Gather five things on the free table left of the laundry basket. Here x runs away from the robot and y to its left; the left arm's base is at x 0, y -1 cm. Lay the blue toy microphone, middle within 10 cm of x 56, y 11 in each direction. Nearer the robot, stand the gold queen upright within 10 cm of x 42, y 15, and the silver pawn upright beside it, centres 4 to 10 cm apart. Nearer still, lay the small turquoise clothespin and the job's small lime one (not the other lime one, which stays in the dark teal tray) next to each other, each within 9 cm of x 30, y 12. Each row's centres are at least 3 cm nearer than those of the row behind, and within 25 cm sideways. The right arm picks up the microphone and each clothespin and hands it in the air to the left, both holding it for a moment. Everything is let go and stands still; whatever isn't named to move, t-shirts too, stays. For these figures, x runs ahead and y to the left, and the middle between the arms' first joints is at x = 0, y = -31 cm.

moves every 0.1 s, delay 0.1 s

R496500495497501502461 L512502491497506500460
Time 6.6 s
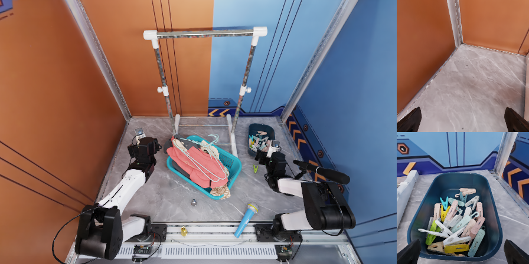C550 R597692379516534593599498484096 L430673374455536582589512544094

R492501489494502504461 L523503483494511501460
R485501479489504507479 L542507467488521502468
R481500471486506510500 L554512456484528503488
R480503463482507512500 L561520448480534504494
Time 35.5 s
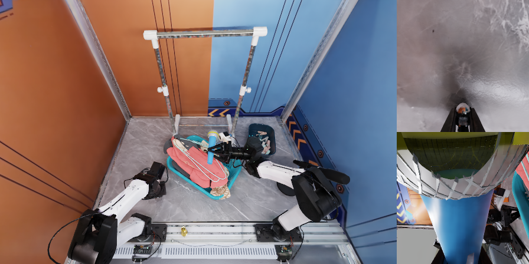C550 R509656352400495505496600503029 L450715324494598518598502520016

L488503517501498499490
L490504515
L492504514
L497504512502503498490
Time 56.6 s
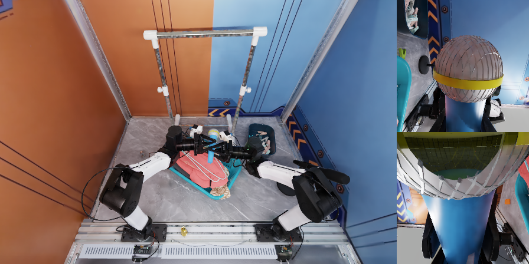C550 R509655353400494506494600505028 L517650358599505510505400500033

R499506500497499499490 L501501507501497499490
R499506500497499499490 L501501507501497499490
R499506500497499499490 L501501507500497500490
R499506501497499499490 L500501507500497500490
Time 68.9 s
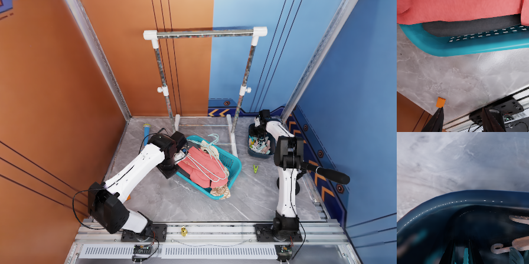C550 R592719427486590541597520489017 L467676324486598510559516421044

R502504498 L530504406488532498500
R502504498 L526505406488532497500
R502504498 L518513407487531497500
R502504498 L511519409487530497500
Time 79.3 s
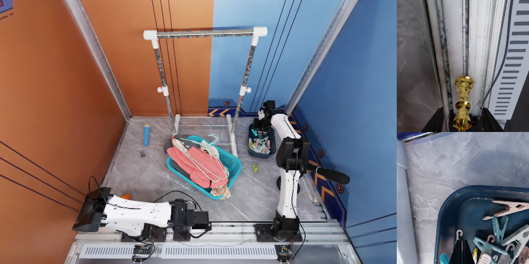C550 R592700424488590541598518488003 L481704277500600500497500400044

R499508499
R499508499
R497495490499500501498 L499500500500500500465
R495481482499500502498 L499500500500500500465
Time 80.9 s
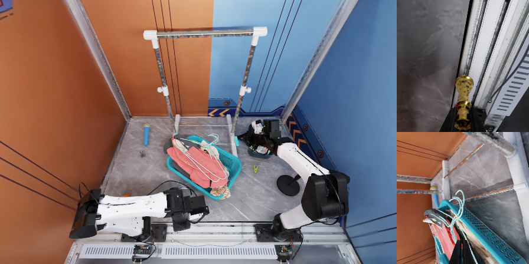C550 R550672384433551554555583491003 L480698286502600501523500403018

R440471471505492535498 L471503529499458502490
R443470470505491533498 L470504526498458503490
R445471465505491532498 L468504525498459503490
R446473461504491530498 L466504526498459502490
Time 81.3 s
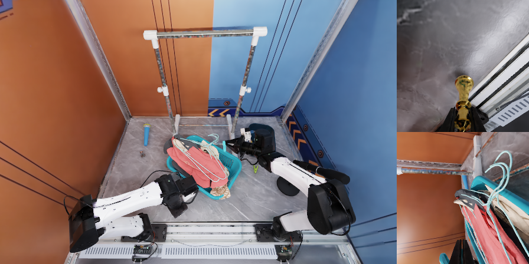C550 R528667371415523547524597497003 L474698300502600501567500426018

R450483460503493525498 L456504531499460502490
R456490465504496521498 L449504535499461502490
R469498477503500514498 L443504537498462502490
R479506488502503509498 L443503536498465501490
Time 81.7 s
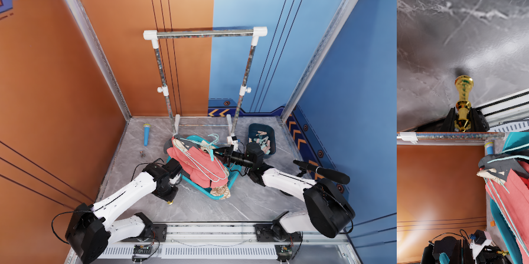C550 R511663355407504536504600500003 L461698314501600501594500467018

R491508499501505505498 L446502539499467501490
R497508504500505503498 L450499544501469500490
R500509505500505501498 L452498549502471500490
R500511504499503500498 L452499551502473500490
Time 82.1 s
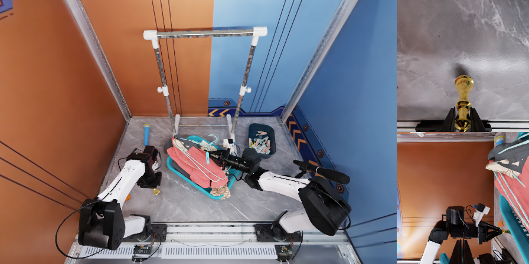C550 R509662354407499538500600502003 L446698327500600498600500503018

R500513503 L454499553502482501490
R499514502 L455499553502489501490
R499514502 L456499554502494501490
R499514502 L456499554501496501490
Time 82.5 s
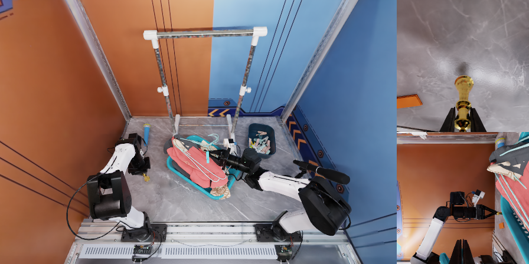C550 R509661355408498539499600502003 L430698346500600499597500526018

R499514502 L457500553500496500490
R499514502 L458500551499496500490
R500513502 L462500545498496500490
R500508501 L466501540497497499490
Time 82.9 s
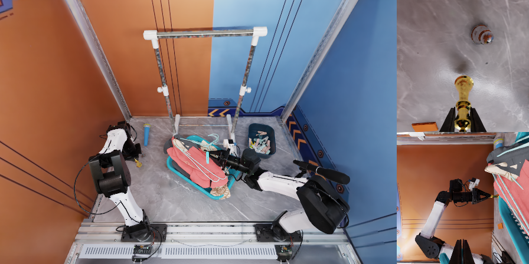C550 R509664355408499539500600501003 L415698367499600503595500533018

R500503500 L473501532496497499490
R500503500 L477502525495497499490
R500504500 L483505516494498498490
R500504500 L488507510494499498490
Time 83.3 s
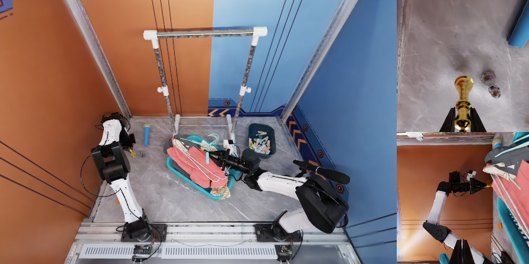C550 R509664355408499540500600501003 L403697383498600505593500537018

R500504500 L493513503494499498490
R500504500 L496518499494500498490
R500504500 L500521496495500498490
R499504500 L500521497496500499490
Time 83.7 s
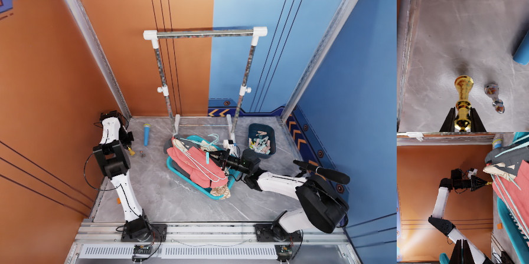C550 R509664355408499540500600501003 L401699385499600502593500538018

R499503500 L501516497
L501513497
L501512496
L501511496
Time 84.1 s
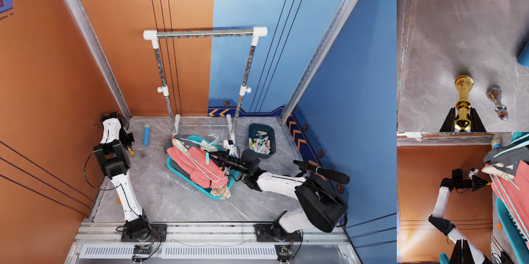C550 R509665355408500540500600501003 L401701386500600502593500538018

L501510496
L501510496
L501510495
L502510495
L501510495
L501510495
L501510495
L502510495
L501510495
L501510495
L502510495
L502510495
L501510495
L501510495
L501510495
L501510495
L502510495
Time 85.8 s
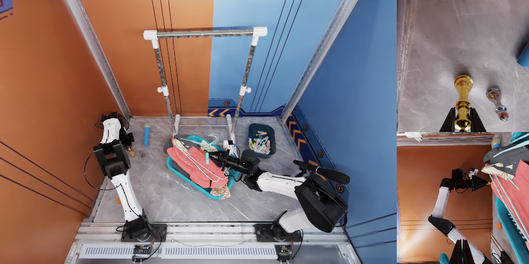C550 R509665355408500540500600501003 L401701386499600502593500538018

L501509496
L501506498
L500505499
L500504499
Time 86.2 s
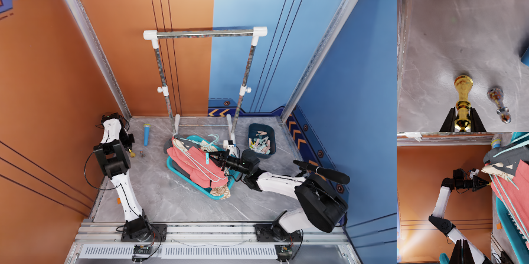C550 R509665355408500540500600501003 L401703385500600500593500538018

L500504499
L500505499499500500514
L500505499499500500505
L500505499499500500522
L500504499499500500516
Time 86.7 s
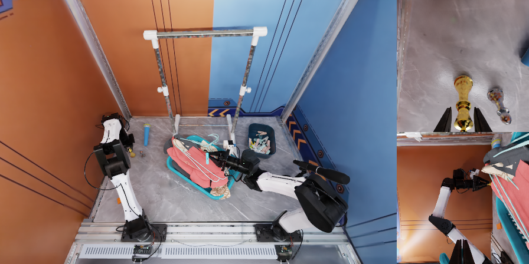C550 R509665355408500540500600501003 L401703385500600500593500538029

L500504498499500500511
L500504498
L500503498
hold
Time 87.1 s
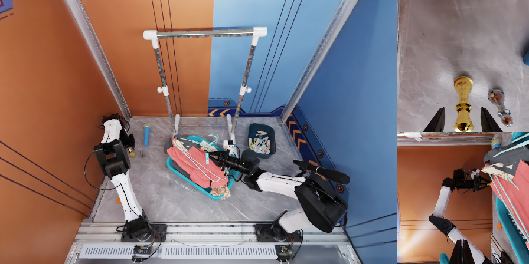C550 R509665355408500540500600501003 L401704385500600500593500538041

L500486500
L500471500
L505452498501500499500
L510440494502499497500
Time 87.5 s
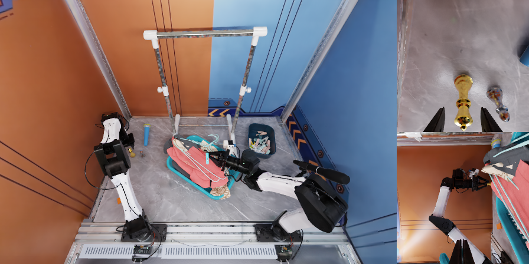C550 R509665355408500540500600501003 L400698386499600502593500538041

L532437483506497489500
L551436475511494481500
L570438469516492471500
L579433472523490466500
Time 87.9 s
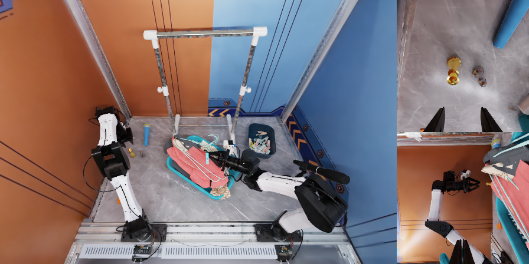C550 R509665355408500540500600501003 L410684380513599507590485541041

L583439477528490463500
L584447481530491461500
L583456482530493459500
L582458483530496458500
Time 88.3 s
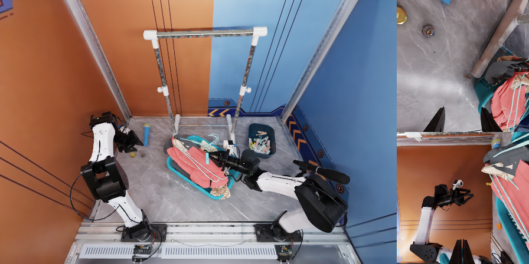C550 R509665355408500540500600501003 L432670366544585529573447544041

L580459483530499457500
L578457482530503457500
L572458482527507461500
L566457483525510464500
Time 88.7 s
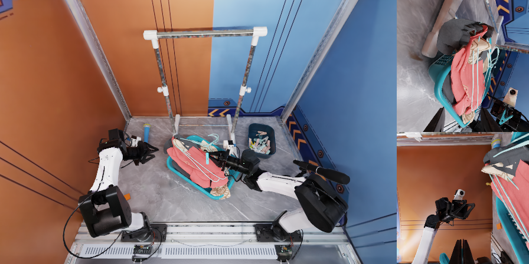C550 R509665355408500540500600501003 L451667356568559544548419534041

L558456485522513469500
L553457483520515472500
L549457481518517476500
L547458478516518479500
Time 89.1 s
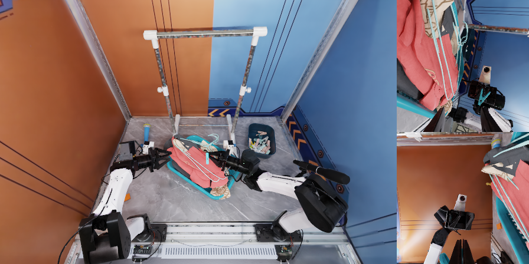C550 R509665355408500540500600501003 L468663349585530543525405518041

L545460475515519482500
L544463474514519484500
L542469476513516487500
L541474479512514489500
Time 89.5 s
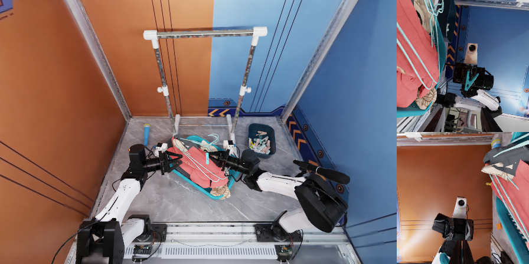C550 R509665355408500540500600501003 L481659342595513528510401510041

L537482487511510491500
L534490495510505493500
L526493501509501494500
L519491504509499495500
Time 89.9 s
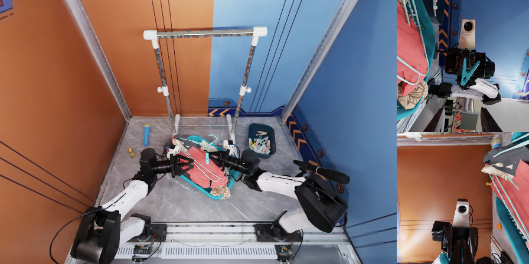C550 R509665355408500540500600501003 L493660337599506515505400507041

L510486505510497496500
L505485503509497496500
L502485500508498497500
L501487499507499497500
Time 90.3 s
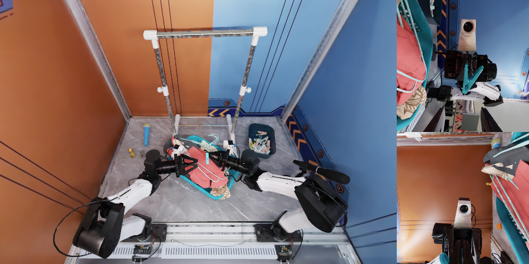C550 R509665355408500540500600501003 L496660338599504517503400504041

L501488498506500498500
L501488498506500498500
L501489498505500498500
L501488498505500498500
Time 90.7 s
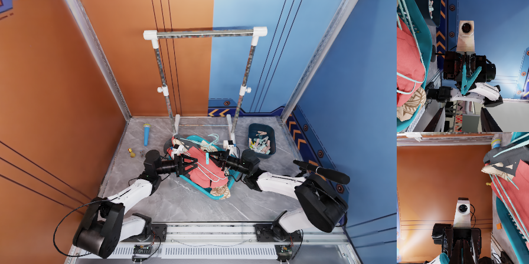C550 R509665355408500540500600501003 L496660338598503517503400504041

L501488498505500498500
L501488498505500498500
L501488498505500498500
L501488498505500498500
L501489498505500498500
L501490498505500498500
L501492498504500499500
L501494499503500499500
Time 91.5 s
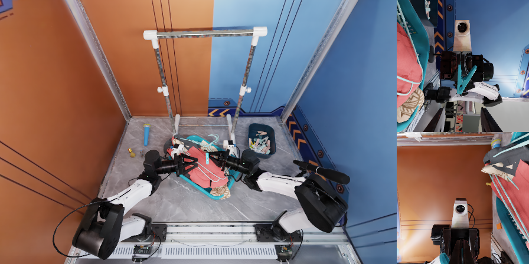C550 R509665355408500540500600501003 L496659338598502517502400501041

L500495499
L500496499
L500496499
L500497499
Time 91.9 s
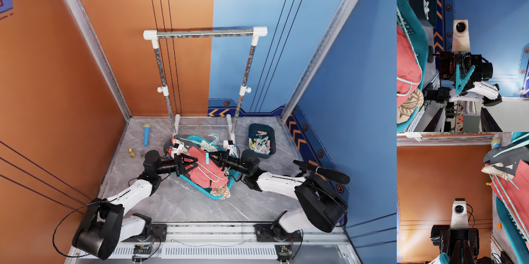C550 R509665355408500540500600501003 L497658338598501517501400500041

L500497499
L500497499
L500497499
L500497499
L500497499
L509500503
L518502506
L525503509
L527501513
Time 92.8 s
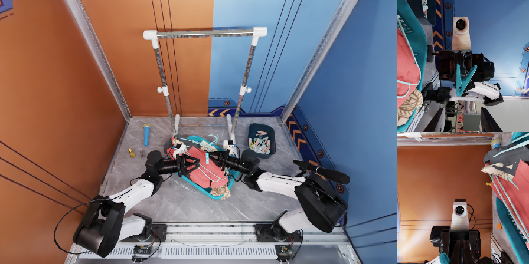C550 R509665355408500540500600501003 L500660337599502516502400501041

L522494514503498499500
L517491513504497498500
L511492510503497498500
L508494508502498499500
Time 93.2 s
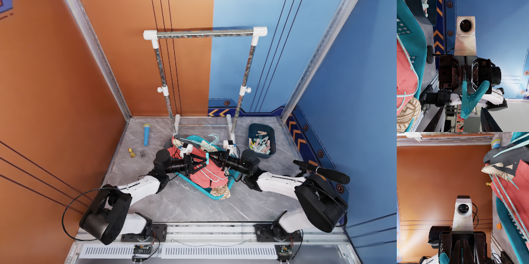C550 R509665355408500540500600501003 L507661339599502516502400501041

L507494507
L507494507
L506495506502499499460
L504497505501499499460
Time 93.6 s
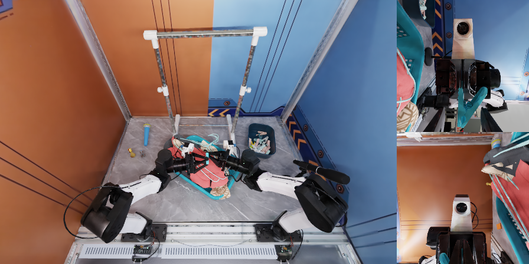C550 R509665355408500540500600501003 L509660340599501517501400500020

L502497505501499499480
L502498505500499500486
L502498505500499500486
L502498505500499500486
L502498505
L502498505
L502498505
L502498505
L502498505
L502498504
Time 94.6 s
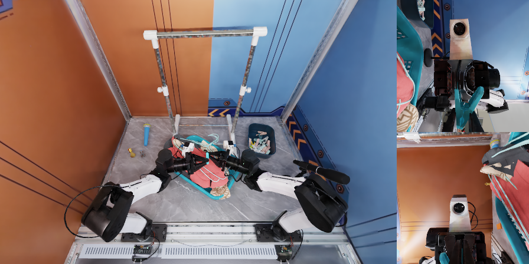C550 R509665355409500541500600499003 L509660340599501517501400498014

L501498503
L501499502
L501499502
L501499502
L501499502
L501499502
R499499499501500500514 L501499502
R499499499501500500508 L501499502
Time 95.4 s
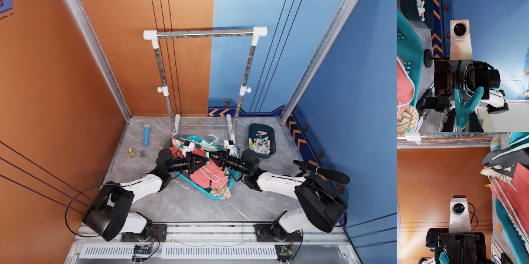C550 R509665356409500542500600500004 L509659341599501517501400498014

hold
L498503498
R500502500496500501500 L498504498
R500502500496500501500 L498504497
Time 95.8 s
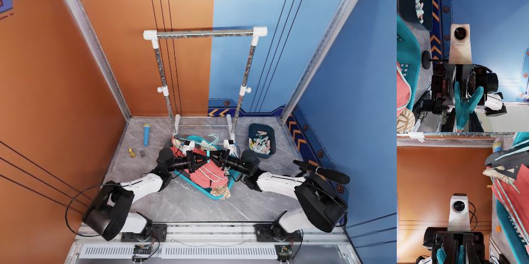C550 R509664356409499541501600504011 L510658342598500519500400499014

R500502500496499501500 L498503497
R500502500497500501500 L498504497
R500502500497500501500 L498503497
R514501506497500501500 L483504494
R528499512497500501500 L467504491
R548501518496502496533 L446508489500498504490
R563503522496505492533 L435512485501496508490
R563509515496508485519 L440518484502495512490
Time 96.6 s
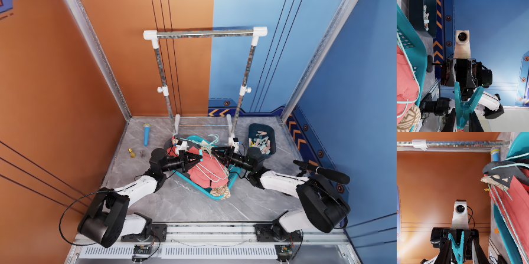C550 R518664361410500544502600504034 L499658344597501526502400499014

R556519508494509479500 L449527486500495515490
R548529504492510473500 L458537488497494518490
R546532504491511469500 L460541490495493519490
R549534503490513464500 L461536490497493522490
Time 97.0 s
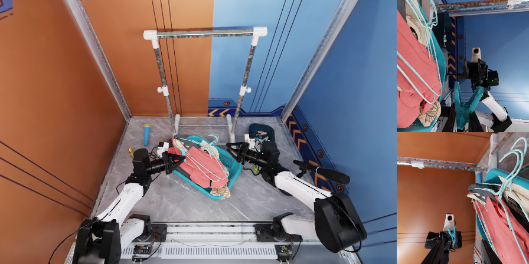C550 R535665364416515553520598504043 L482662344591514540516401499014

R553538500489514461500 L459532491498492524490
R559546495486513455500 L453534491497492531490
R565551490483512450500 L447539490495492536490
R570555488479510447500 L438545489491495544490
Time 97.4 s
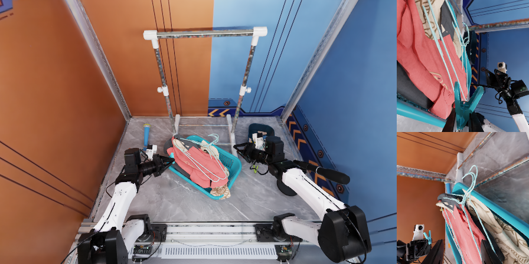C550 R551674366437549560558581494043 L466670347574540554544410506014

R573558486476508445500 L432552489486498549490
R574562485473505445500 L425555486481503552490
R576562483471504445500 L421554484478507552490
R568561483474502452500 L421551481476511549490
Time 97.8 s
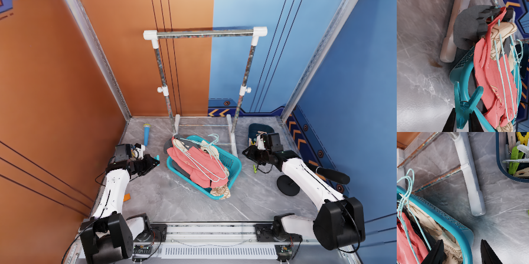C550 R565687366468580551587546482043 L448682350547572551576438519014

R559558485478502459500 L423548480474513546490
R544547486485502472500 L434547480476514538490
R531538488491503482500 L443545482479513531490
R521524489495503490500 L460543484485511522490
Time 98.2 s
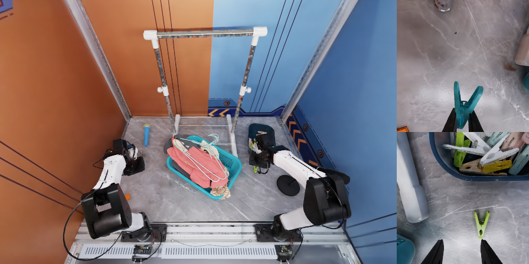C550 R579704364498594535597509479043 L427698348512595528596481522014

R515513493497504494500 L471540489490509516490
R512506495497504496500 L485538491495506509490
R511505494497505496500 L493539491496504504490
R511506492496505497500 L498532492498503500490
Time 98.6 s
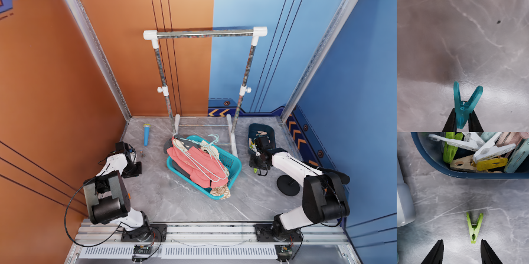C550 R580707364502594535598505480043 L418710347497598518599500516014

R511506492496505497500 L500526494
R511506491495505497500 L502516494
R511506490495505497500 L503511493
R511506490495505497500 L504508491498502497490
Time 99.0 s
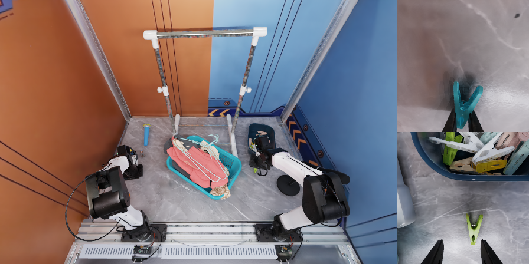C550 R581707364503593536598505480043 L417716347495598519599502515014

R511506490495505497500 L505508489497502497490
R511506490495505497500 L505509488497502497490
R511506490495505497500 L506509488497501497490
R509506490495504498500 L506509488496501496490
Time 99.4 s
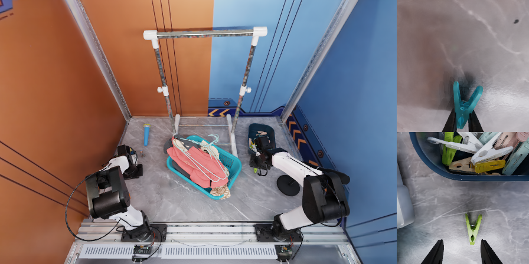C550 R581707364504593535598504480043 L417716348495598520599502515014

R507505492496504499500 L506509487496501496490
R505504494497503499500 L506508487496501496490
R504503495498503500500 L506507487496501496490
R504503496498502500500 L506507487496501496490
